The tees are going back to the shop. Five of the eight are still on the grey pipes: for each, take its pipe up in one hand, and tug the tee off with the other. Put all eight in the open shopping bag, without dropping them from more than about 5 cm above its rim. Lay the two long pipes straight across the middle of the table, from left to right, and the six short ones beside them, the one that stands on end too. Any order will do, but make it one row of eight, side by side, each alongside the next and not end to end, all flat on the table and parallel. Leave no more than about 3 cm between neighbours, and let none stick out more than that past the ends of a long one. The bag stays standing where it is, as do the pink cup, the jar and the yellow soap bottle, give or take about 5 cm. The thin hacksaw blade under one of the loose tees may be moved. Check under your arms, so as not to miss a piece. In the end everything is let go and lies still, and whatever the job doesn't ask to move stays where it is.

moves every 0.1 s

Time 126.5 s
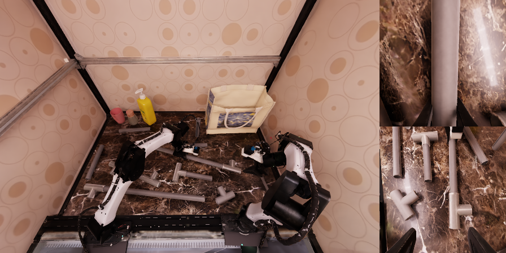C550 R565658324437575518529501596066 L494697354533594488472498404026

L500501500500501500474
L500501500500500500474
L500501500500500500474
L501496500
L501491501501500499490
L502484503503500498490
L503476504504500497490
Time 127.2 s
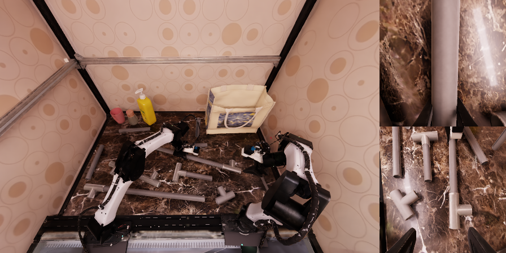C550 R565658324437576518529501596066 L494697354533594488472497404026

L504465505507500495490
L505453507509500493490
L504446506508500494490
L504440505508500494490
L496438500506500496490
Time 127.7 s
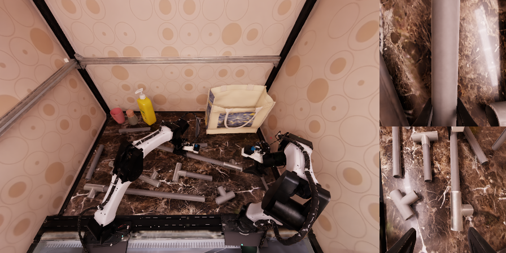C550 R565658324437576518529501596066 L495691355534594491472500404026

L488439495504500497490
L480441490502501498490
L477442487502501498490
L472445487502501498490
L469448486501500499490
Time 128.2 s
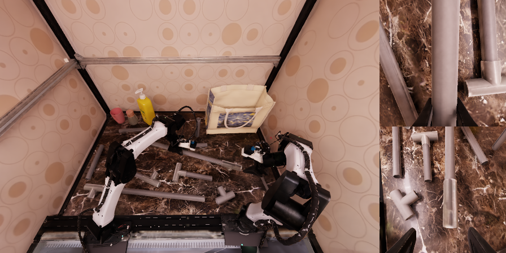C550 R565658324437576518529501596066 L488678351533594489472499404026

L477460488
L486471491
L494479494502501498490
L496482495502501498490
L497481497503501497490
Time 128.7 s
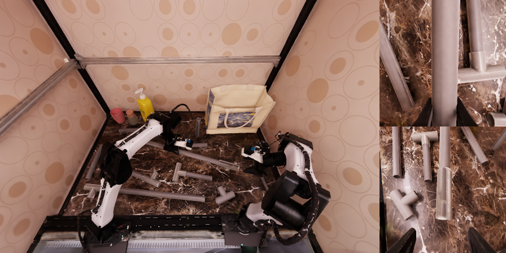C550 R565658324437576518529501596066 L484674349531594488472497404026

L497481497503501497490
L498481498503500497490
L499484500503500497490
L500491501
hold
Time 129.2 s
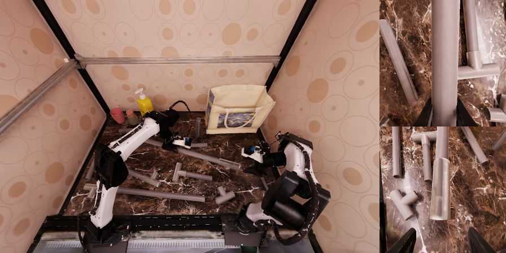C550 R565658324437576518529501596066 L484668348534594491471502404026

L501504500
L501504500
L501504500
L502504500
L502503500
L502502500
L502503500
L501503501
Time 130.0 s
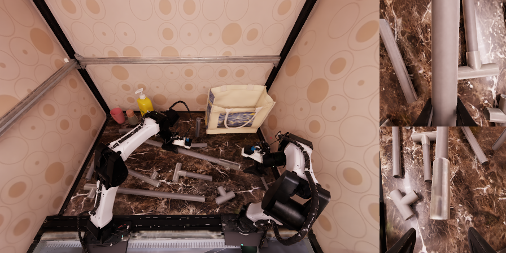C550 R565658324437576518529501596066 L484668348534594491471501404026

L501503501
L501502501
L501502500
L500502500
R493505501500502499500 L500502500
R486509503500503499500 L500502500
R480514505501505499500 L500502500
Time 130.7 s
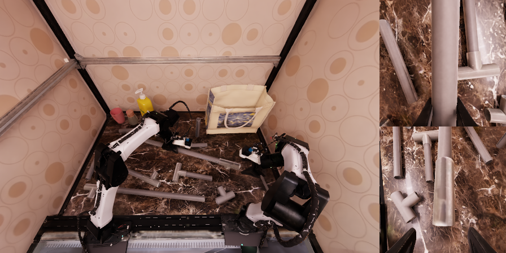C550 R562661323437576516529504596066 L484668348534594491471501404026

R480515510503507499500 L500502500
R484513512504505499500
R489511514504503499500
R493507515505501499500
R494506512504500500500
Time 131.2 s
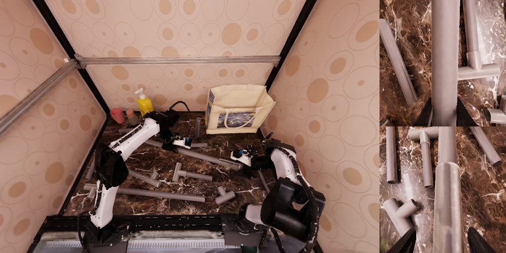C550 R555668324438577517530503595066 L484669348534594491471501404026

R496503510504500500500
R496502508503500500500
R498500507503501501460
R498499506502501501460
R499498505502501501460
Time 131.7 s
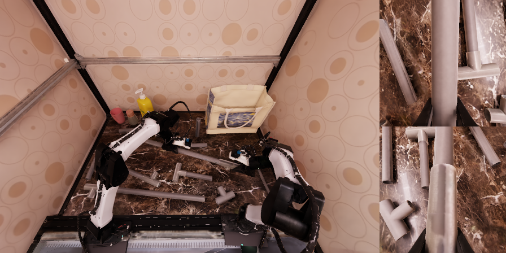C550 R555669325438577518529501596032 L484669348534594490471501404026

R499498504501501501469
R499498504502501501469
R499498504501501501469
R502500503 L494501503500499501490
R505502502501501500490 L487503506501499502490
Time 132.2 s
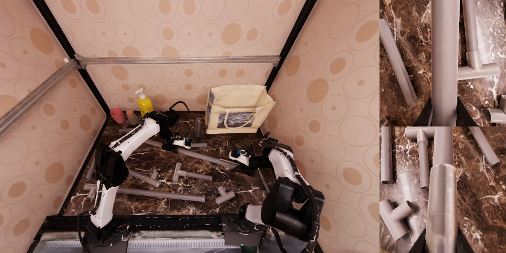C550 R555669326438577518529501596032 L484669348534594490471501404026

R512506501500501498490 L474507510501498504490
R517509500500501496490 L461510515501497506490
R522512499500502494490 L451510518502496509490
R526513498500502492490 L444508519503496511490
R530515496499501489490 L439507520503495513490
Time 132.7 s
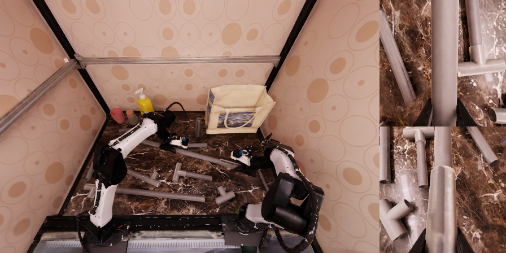C550 R558671326438576519532502595032 L477673352534593490473499404026

R523512496499500490490 L448504516503496512490
R514509496499498492490 L469498506503500509490
R512507497500498494490 L483497498502503507490
R512507497500498494490 L485497496502503506490
R512507496499498495490 L484497497502503506490
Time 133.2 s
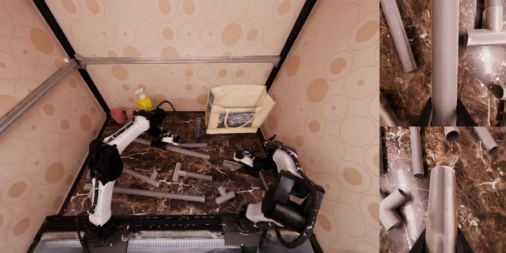C550 R562673326442579519532500595032 L465676356527596493478499402026

R510506496499498495490 L484497498501502505490
R510506496499498495490 L484495500502502505490
R510505497499499495490 L483495501502501505490
R510505497499499495490 L482496500502501505490
R509504497499499496490 L485495499501501504490
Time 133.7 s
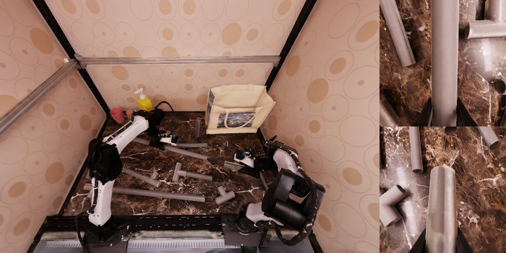C550 R563675326443580519532500595032 L463676357525597493478499402026

R508503497499499496490 L488495497501501504490
R507503497500499497490 L491494497502502503490
R506502497500499497490 L492493497501502503490
R506502497500498497490 L492493497502502503490
R504502497499498497490 L493492498502502503490
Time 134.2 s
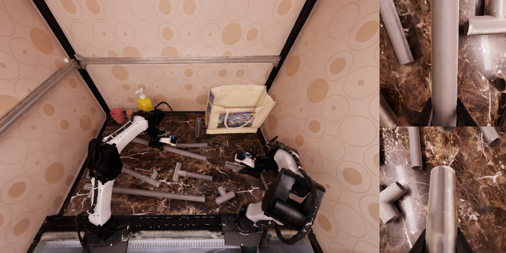C550 R565675326444581519531500595032 L461677357524597493477498403026

R503501498 L493492498502501503490
R502500499 L495492498
L497492498
L498494499
L499498499
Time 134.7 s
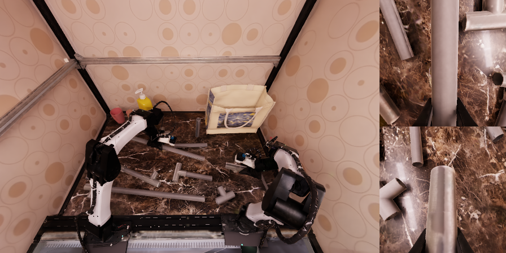C550 R565676325446582517530500595032 L460675357522597495476500403026

R500498501
L500503500
L501502500
hold
hold
R500492501498509501490 L510503503500498498490
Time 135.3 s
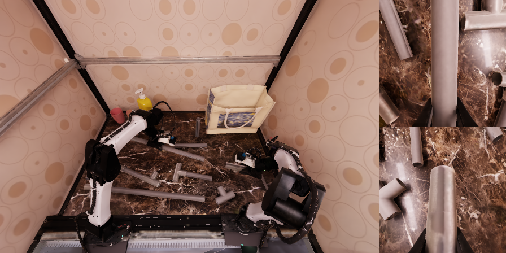C550 R565675325446582517530500595032 L460675356522597494476499403026

R500485502496517501490 L520505505499495496490
R501472508496523500490 L533508507500493494490
R503462515498526498490 L544510511500491492490
R504457521500525497490 L553515512500490490490
R503459523500523496490 L555519512499489490490
